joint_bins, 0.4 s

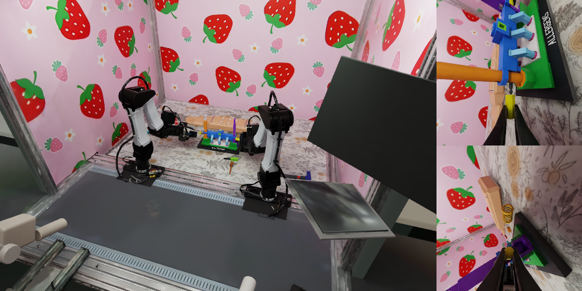R joints 32 89 17 47 -4 104, 306 -108 65, 74 52 -43, -50 -1 -87, 13. L joints -15 88 12 52 27 81, 300 147 68, 67 -65 -36, -49 -1 -87, 13. Camera -871 -350 872, 78 25 -58, 30 -95 0

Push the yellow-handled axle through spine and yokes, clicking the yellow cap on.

128 129 128 128 128 128 0 126 129 129 128 126 127 0
